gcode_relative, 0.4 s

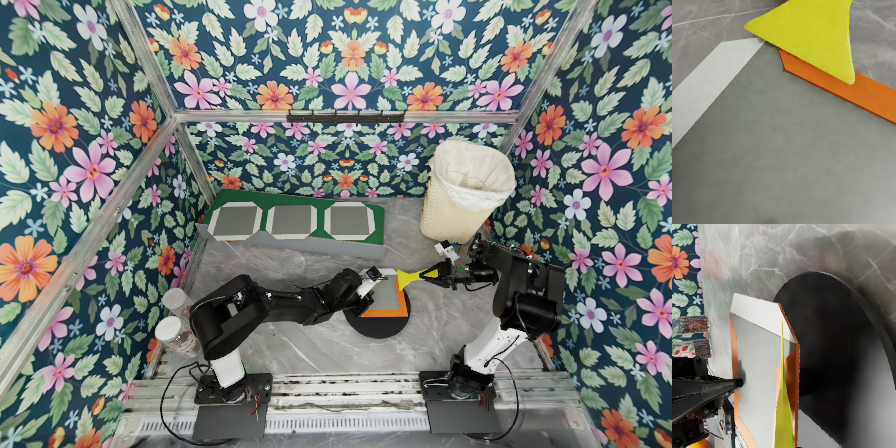R 282 -249 118, 19 87 -46, 1 -47 -88, 7. L 242 -82 89, 42 -69 -59, -86 -52 0, 0. Camera -146 42 898, 64 -2 -77, -2 -100 1

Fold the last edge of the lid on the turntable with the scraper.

T1 G91 G1 X-1.3 Y1.0 Z-1.2 A0.0 B0.1 C0.1 S0.0
T2 G91 G1 X-0.7 Y8.0 Z-25.4 A3.2 B1.9 C0.1 S0.0
